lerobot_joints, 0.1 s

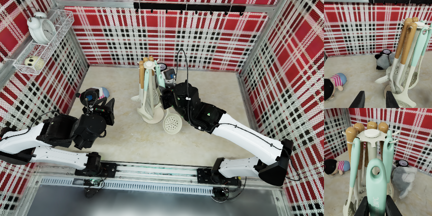R joints 60 68 69 -19 26 5, 258 -18 363, 82 51 -27, 54 -84 3, 19. L joints -85 42 63 -58 -73 -36, 174 188 366, 97 -15 -17, -16 -99 1, 30. Camera -196 -35 885, 56 3 -83, 6 -100 1
{"right_j1.pos": 59.8, "right_j2.pos": 67.7, "right_j3.pos": 68.9, "right_j4.pos": -18.6, "right_j5.pos": 26.3, "right_j6.pos": 5.2, "right_grip.pos": 20, "left_j1.pos": -85.0, "left_j2.pos": 42.0, "left_j3.pos": 62.9, "left_j4.pos": -57.6, "left_j5.pos": -72.6, "left_j6.pos": -35.7, "left_grip.pos": 31}

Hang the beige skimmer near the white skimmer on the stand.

{"right_j1.pos": 59.6, "right_j2.pos": 68.0, "right_j3.pos": 68.9, "right_j4.pos": -16.9, "right_j5.pos": 25.3, "right_j6.pos": 4.2, "right_grip.pos": 0, "left_j1.pos": -85.0, "left_j2.pos": 42.0, "left_j3.pos": 62.9, "left_j4.pos": -57.6, "left_j5.pos": -72.6, "left_j6.pos": -35.7, "left_grip.pos": 32}
